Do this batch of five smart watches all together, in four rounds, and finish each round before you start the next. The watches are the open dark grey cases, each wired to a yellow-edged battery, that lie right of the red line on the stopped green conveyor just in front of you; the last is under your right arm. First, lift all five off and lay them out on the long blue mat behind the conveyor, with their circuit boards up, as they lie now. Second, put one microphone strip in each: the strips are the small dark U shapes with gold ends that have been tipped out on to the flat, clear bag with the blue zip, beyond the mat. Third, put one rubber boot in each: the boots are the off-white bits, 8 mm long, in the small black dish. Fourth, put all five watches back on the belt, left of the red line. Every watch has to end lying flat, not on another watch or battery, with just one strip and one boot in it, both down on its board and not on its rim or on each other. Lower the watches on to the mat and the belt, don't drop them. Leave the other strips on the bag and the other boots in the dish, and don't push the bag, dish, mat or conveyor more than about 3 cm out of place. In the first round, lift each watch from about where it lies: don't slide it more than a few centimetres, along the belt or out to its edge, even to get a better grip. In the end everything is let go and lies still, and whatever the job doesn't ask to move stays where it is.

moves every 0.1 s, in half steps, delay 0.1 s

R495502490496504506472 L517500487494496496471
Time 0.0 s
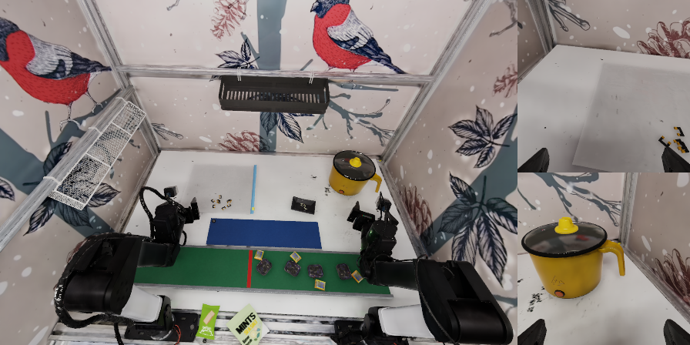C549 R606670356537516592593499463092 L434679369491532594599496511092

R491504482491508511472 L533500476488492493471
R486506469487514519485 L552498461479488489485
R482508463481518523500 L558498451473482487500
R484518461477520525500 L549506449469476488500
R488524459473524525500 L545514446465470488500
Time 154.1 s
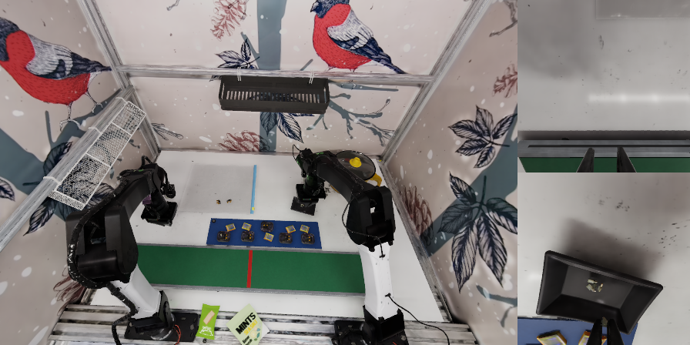C549 R554692372500600499600500503003 L424686346500600499600500496020

R498496500
R498496500
hold
hold
hold
hold
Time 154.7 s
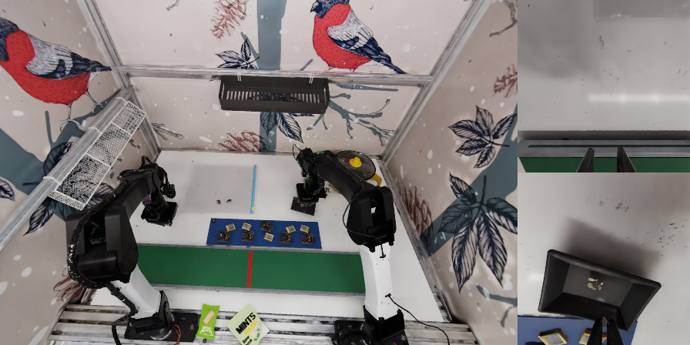C549 R554691372500600499600500503003 L424686346500600499600500496020

hold
R504512502
R508522504
R508522504
R512528501
R514528503
R514530503
R510530501
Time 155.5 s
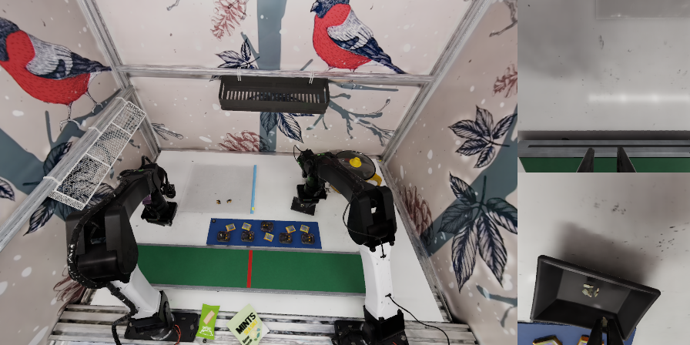C549 R555694372499600500600501503003 L424686346500600499600500496020

R506532502
R504528500
R502526500
R504526500
R504526498
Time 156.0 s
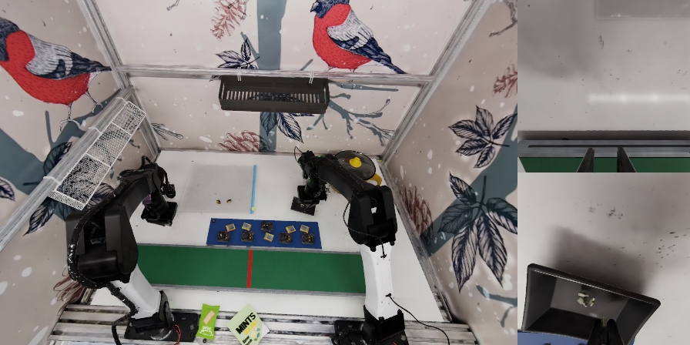C549 R555696373499600501600501503003 L424686346500600499600500496020

R504522498
R504520498
R504520496
R504520496
R504518496
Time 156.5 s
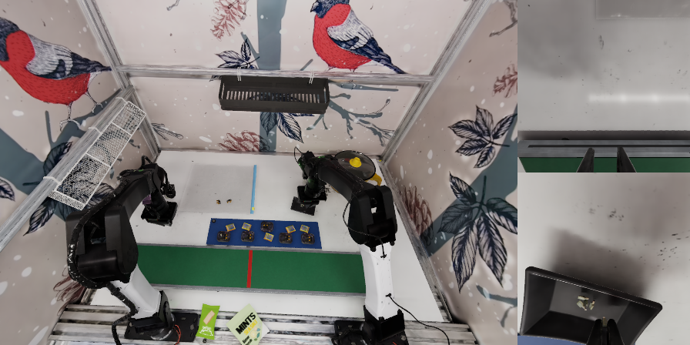C549 R555696373499600501600501503003 L424686346500600499600500496020

R504516498
R502514498
R502512498
R500510498
R500510498
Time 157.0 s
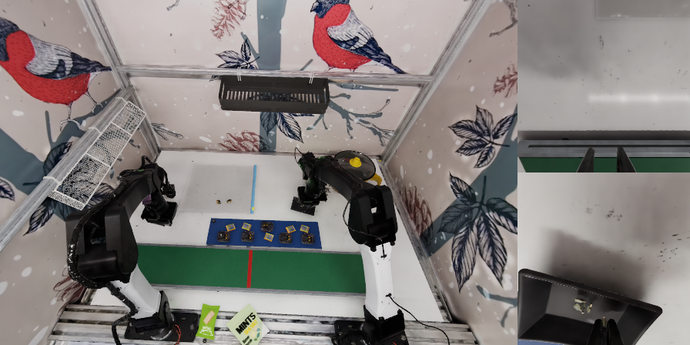C549 R556697373499600501600501503003 L424686346500600499600500496020

R500510498
R500508498
hold
hold
hold
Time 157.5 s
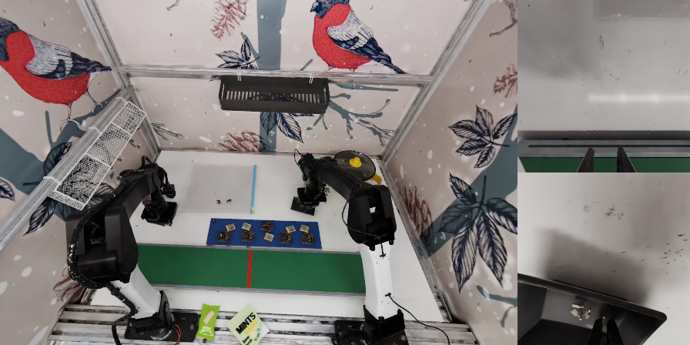C549 R556699372500600499600501503003 L424686346500600499600500496020

hold
R500498500502500500514
R500498500502500500508
R500498500502500500505
hold
R500496500
R500496500
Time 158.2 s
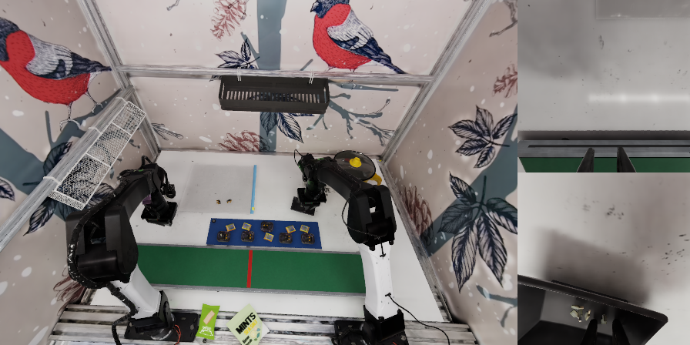C549 R556699372500600499600500503010 L424686346500600499600500496020

R500494500
R500492502
R500492502
R500492502
R500492502
R500494502
R500494502
R500494502
R500494502
R500494502
R498494500
R498496500
hold
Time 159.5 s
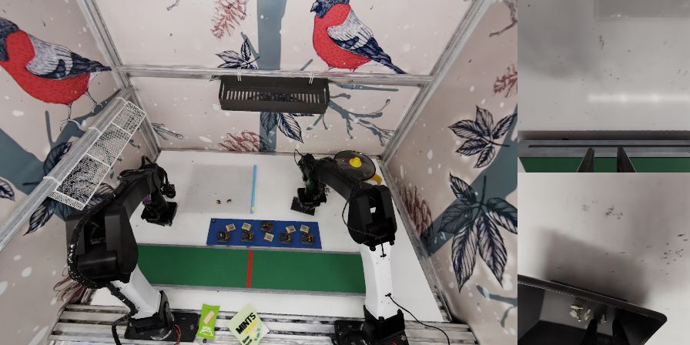C549 R556699372500600500600500503010 L424686346500600499600500496020

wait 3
R500500504
R498500506502500502500
R498500506502500502490
R496500506502500502490
R498500504
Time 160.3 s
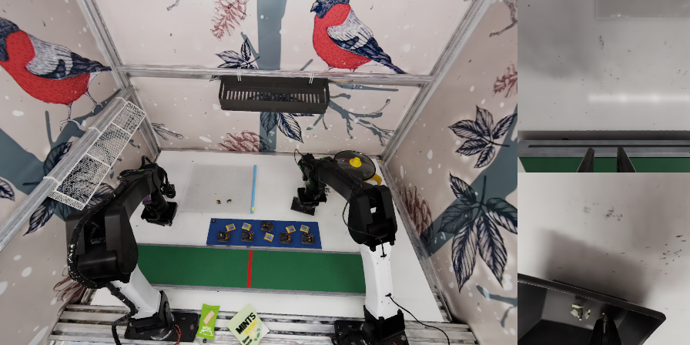C549 R556699373499600501600501503000 L424686346500600499600500496020

R498500504
R498500504
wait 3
R500486500
R500472500
R502458498
R502446496
R502456492
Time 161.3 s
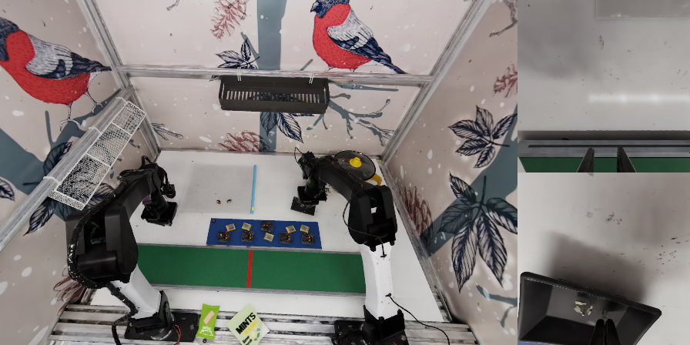C549 R556696373499600502600501503000 L424686346500600499600500496020

R504472492
R503488490
R501494490
R502494492
R502496494
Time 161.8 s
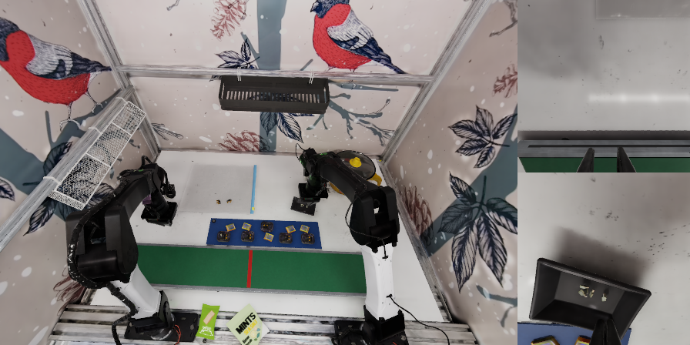C549 R556692373499600502600501503000 L424686346500600499600500496020

R502496496
R500494498
R500496500
hold
hold
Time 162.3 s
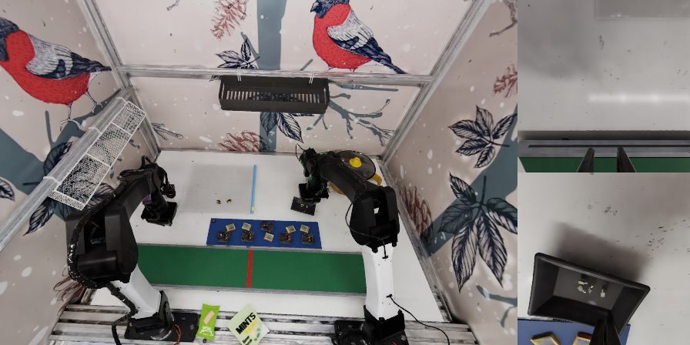C549 R556692372499600501600501503000 L424686346500600499600500496020

hold
R498500502500508500514
R496500502500516500513
R490504503500532500510
R488508503498546500500
R486514503498554498500
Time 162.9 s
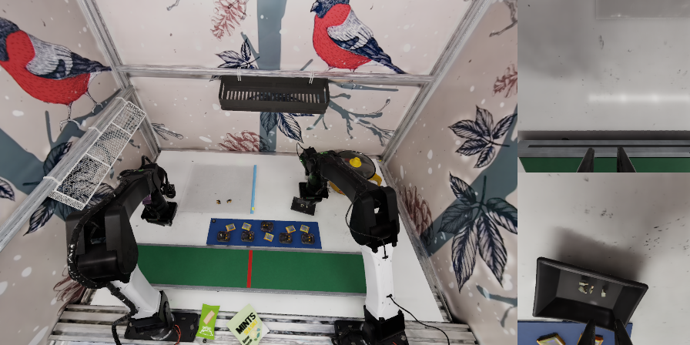C549 R556691373499600502600501495013 L424686346500600499600500496020

R486518503496558498500
R482526499494560498500
R480534495492560498500
R478544493490562499500
R478550493488562499500
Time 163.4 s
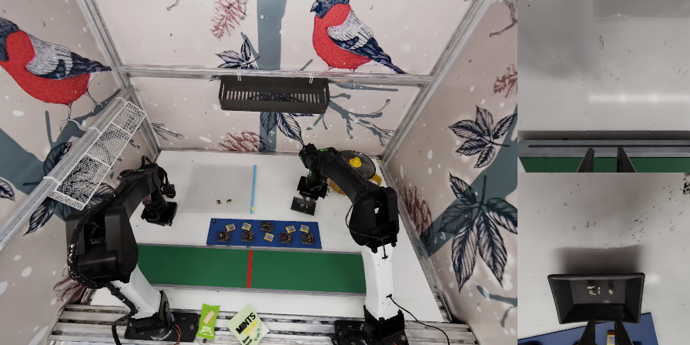C549 R554688375498600506591504459013 L424686346500600499600500496020

R480552493486562499500
R480550493486562499500
R482548493488552497500
R482546491488544497500
R485544489488528497500
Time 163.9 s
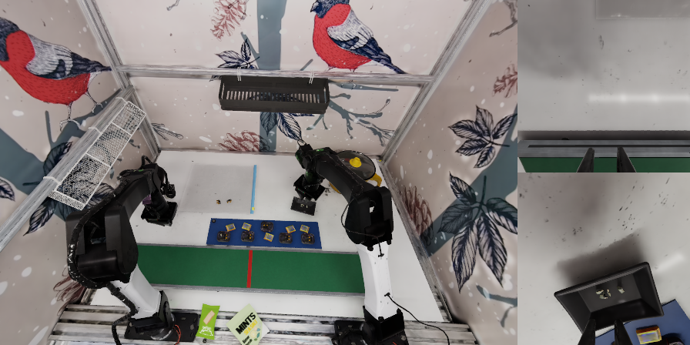C549 R552689376498600505574505433013 L424686346500600499600500496020

R489544489488518497500
R493544488490510497500
R493544488490506497500
R493544488490504497500
R493544488490502495500
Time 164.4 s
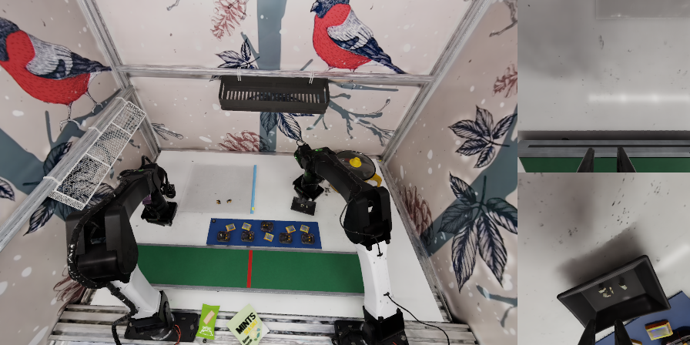C549 R551690376498600504567504426013 L424686346500600499600500496020

R493540488490500497500
R495528490494500496500
R500512496
hold
hold
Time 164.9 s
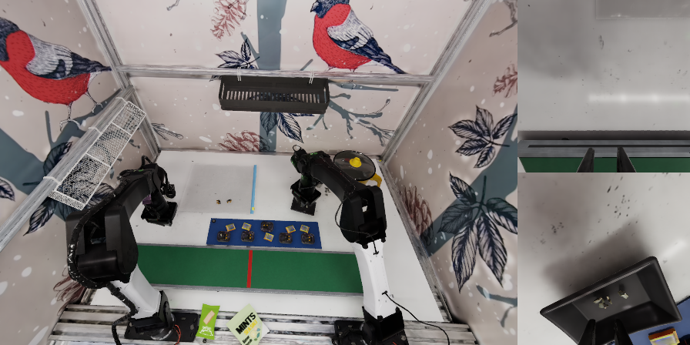C549 R550695374500600500567500425013 L424686346500600499600500496020

hold
hold
R502498500
R502496500
R502496502
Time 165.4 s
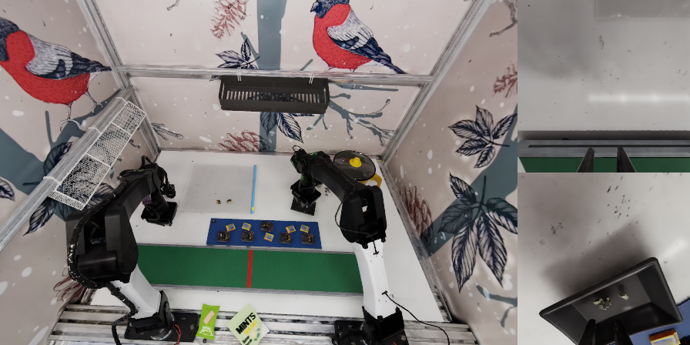C549 R550695374500600499567500425013 L424686346500600499600500496020

R502494502
R502494502
R500494502
R500494502
R500494502
R500494502
R500494502
R500496500
R500496502
R498504500
R496510500
R496514500
R496516498
R496520498
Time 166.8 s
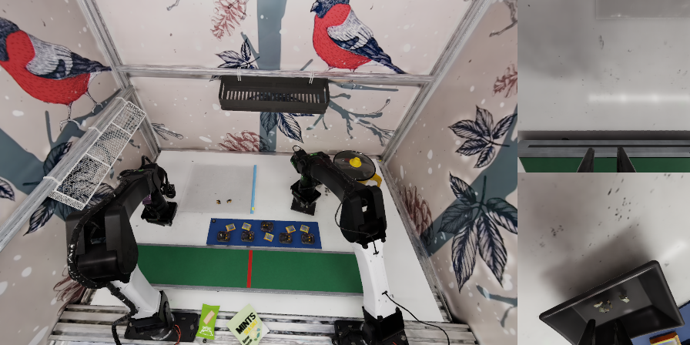C549 R550696375500600500567500425013 L424686346500600499600500496020

R496522498
R496520498
R498520498
R496518498
R498516496
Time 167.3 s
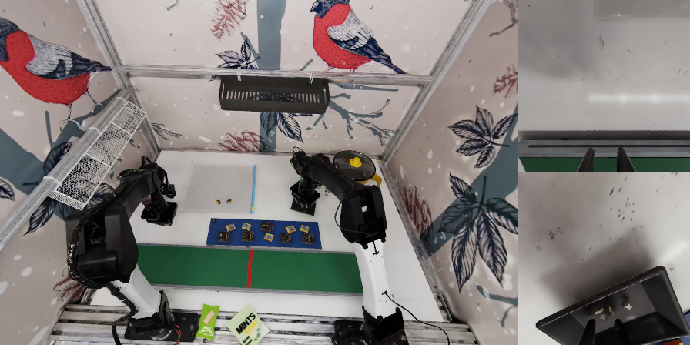C549 R550698375500600501567501425013 L424686346500600499600500496020

R498516496
R498514494
R498514496
R498514496
R498512496
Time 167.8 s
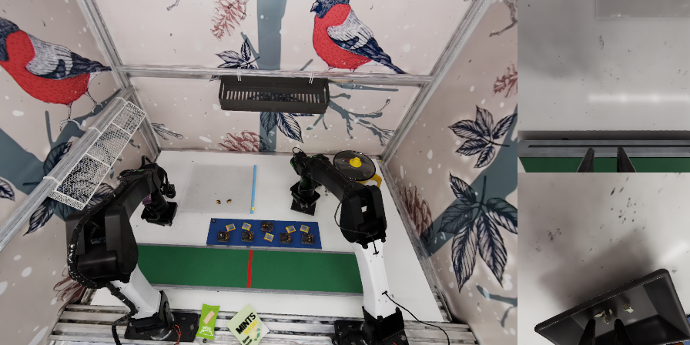C549 R550698375500600501567501425013 L424686346500600499600500496020

R498510496
R498508496
R500506498
hold
hold
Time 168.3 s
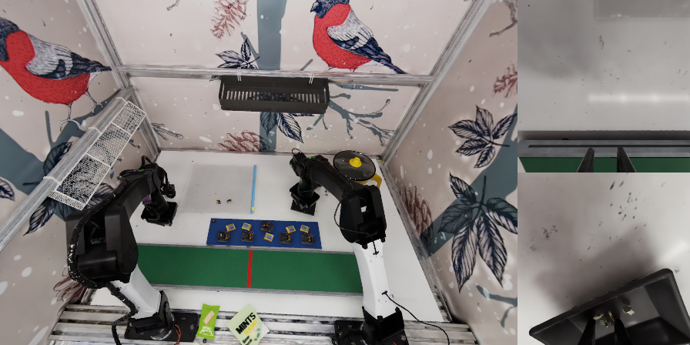C549 R550699374500600500567500425013 L424686346500600499600500496020

hold
R500504500
R500504500
R500504500
R500504500
R500504500
R500504500
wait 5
R500502500500500500493
R500500500500500500493
hold
hold
R502490498
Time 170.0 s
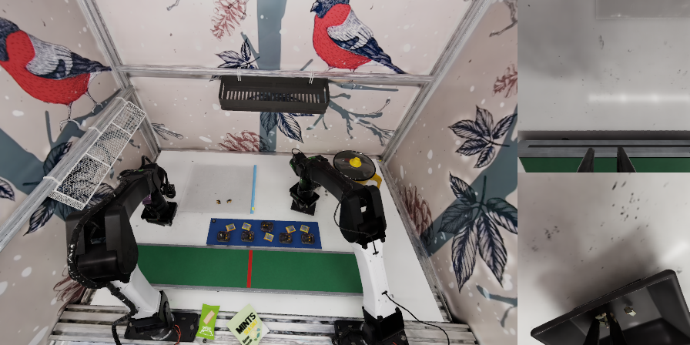C549 R549699375500600501567501425007 L424686346500600499600500496019

R502478498
R502468498
R502456500
R500450500
R500448498
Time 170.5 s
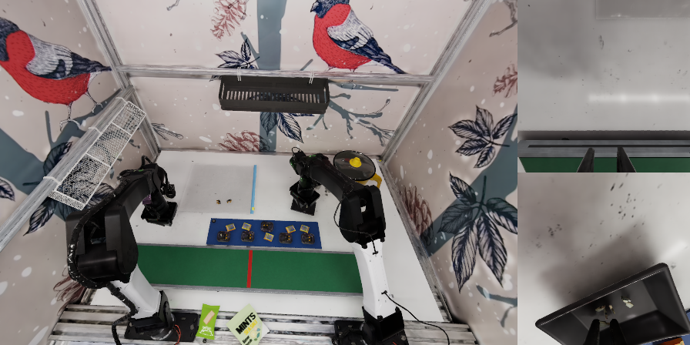C549 R549697375500600500567500425007 L424686346500600499600500496019

R502462496
R502472494
R502480494
R502482496
R500482498
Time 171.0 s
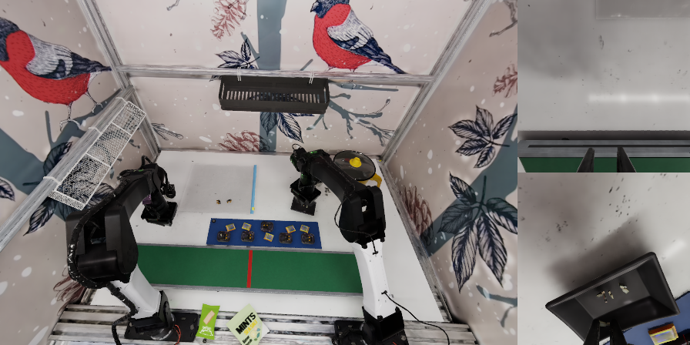C549 R550694375500600500567499425007 L424686346500600499600500496019

R500482500
R500482500
R498484502
R498486504
R498486504
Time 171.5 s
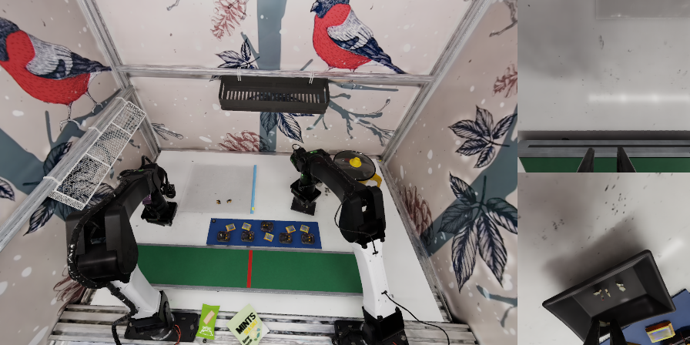C549 R550693374501600499567499425007 L424686346500600499600500496019

R498488504
R500490502
R500492500
R500492500
R500492500
R500492502
R500494500
hold
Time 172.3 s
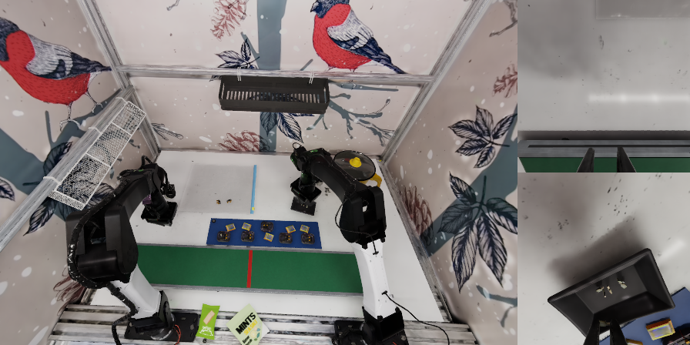C549 R550692375500600500567500425007 L424686346500600499600500496019

hold
hold
R500506500
R500506498
R500506500
R500504498
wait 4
R500492500
R500478500
R490470497500496500500
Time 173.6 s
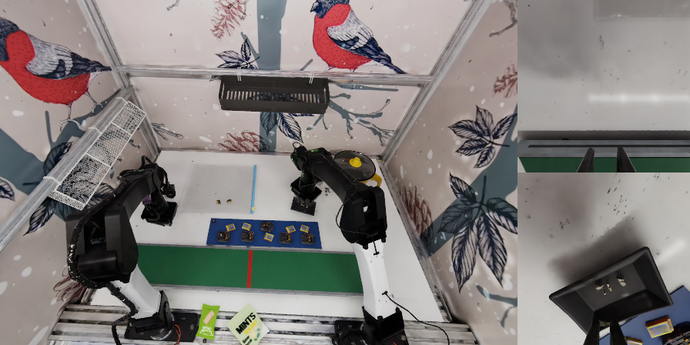C549 R550691374500600500567500425007 L424686346500600499600500496019

R482464491500494500500
R457474476500486500500
R438484461498478500500
R436486459498476500500
R434486455500474500500
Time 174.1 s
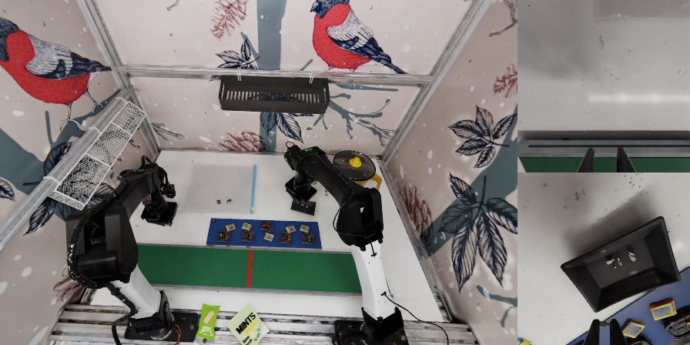C549 R542688371500600500572500430007 L424686346500600499600500496019

R436488455500474500500
R434490455500472500500
R428490458500470502500
R426492456500470502500
R426492458500470502500
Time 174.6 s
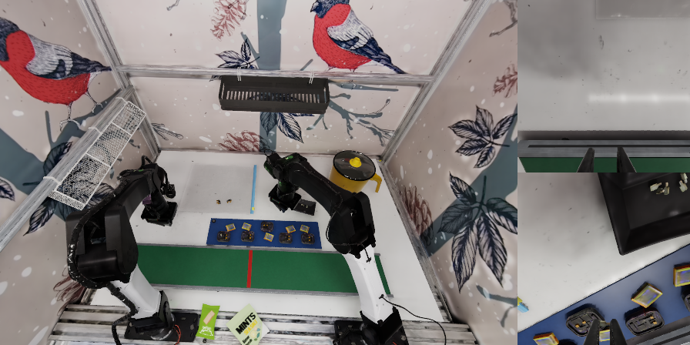C549 R527687362500600500583499444007 L424686346500600499600500496019

R426492458500470502500
R424492460500470502500
R424498460498470500500
R426508458496468498500
R427524454494468494500
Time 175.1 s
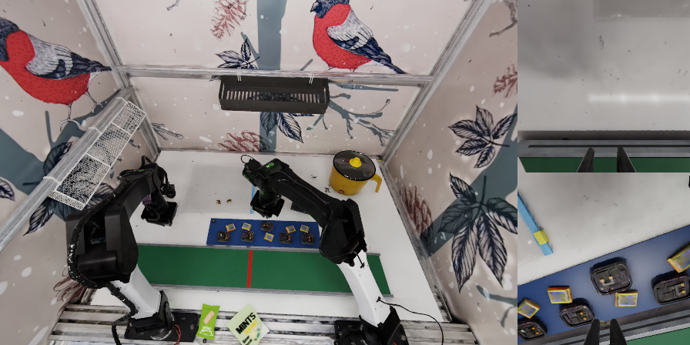C549 R509682353497600504593504463007 L424686346500600499600500496019

R431532452492468492500
R458532466492478492500
R466538472494478492500
R477544477494478492500
R473550481494476494500
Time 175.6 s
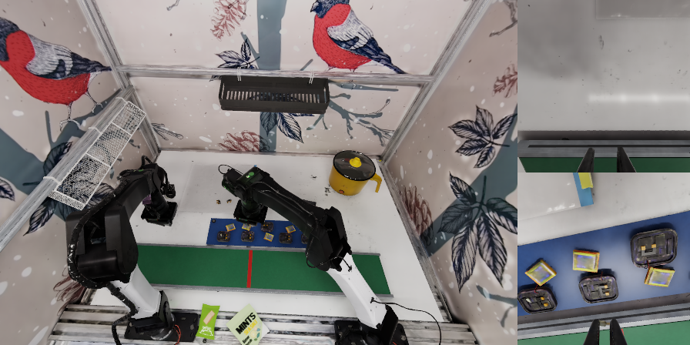C549 R498684346498600502597503476007 L424686346500600499600500496019

R469552482494476494500
R473544487496480496500
R482542495498484498500
R490540499498488498500
R494544502498488498500
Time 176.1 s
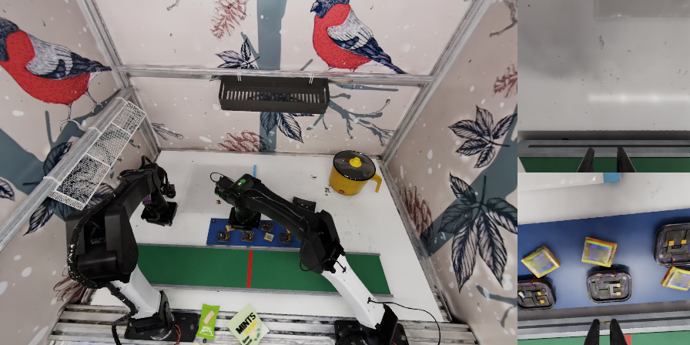C549 R494689342499600501599501487007 L424686346500600499600500496019

R496542500496488498500
R496542500496488498500
R496542500498490498500
R496538500496490498500
R496532498496492498500
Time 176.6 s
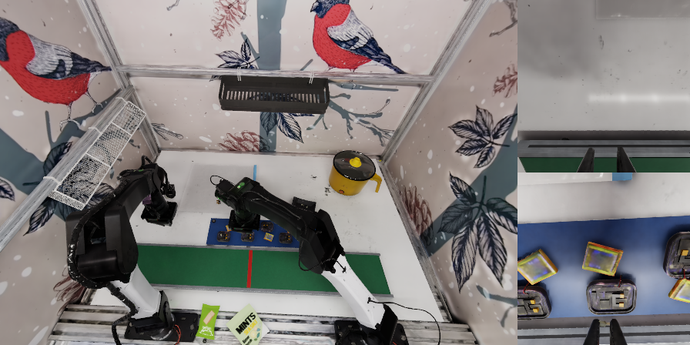C549 R494693342500600501600500491007 L424686346500600499600500496019

R496524500498494498500
R496524500
R498524498
R498524498
R498524498
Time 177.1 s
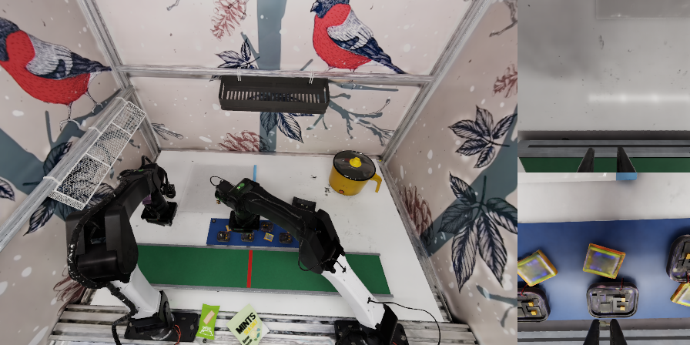C549 R493694343499600501600501493007 L424686346500600499600500496019

R500520498
R500512500
hold
R498496502
R498496502
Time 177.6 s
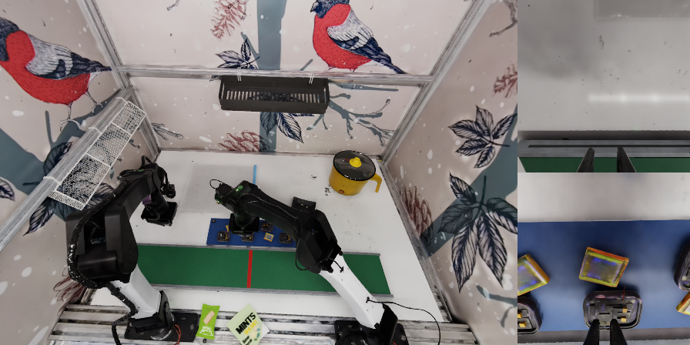C549 R493697342501600500600499494007 L424686346500600499600500496019

R498496500
R498496502
R498496500
R498496500
R498496500
R498496500
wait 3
R498504498
R496510496498498500500
R496512496
R498516496
R498516498
R500518498
R502518496
